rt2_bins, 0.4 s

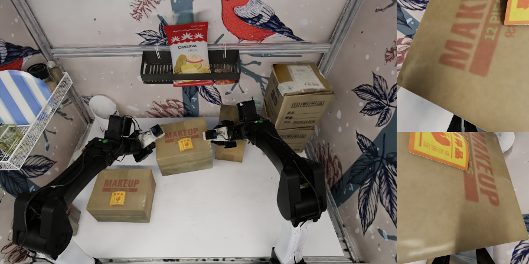R 446 -108 216, 34 74 -58, 82 7 57, 26. L 420 121 209, 51 -51 -69, -85 -43 -31, 0. Camera -116 -43 909, 65 -2 -76, -4 -100 -1

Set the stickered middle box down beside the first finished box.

0 178 162 129 131 119 121 178 168 156 121 104 101 133 255
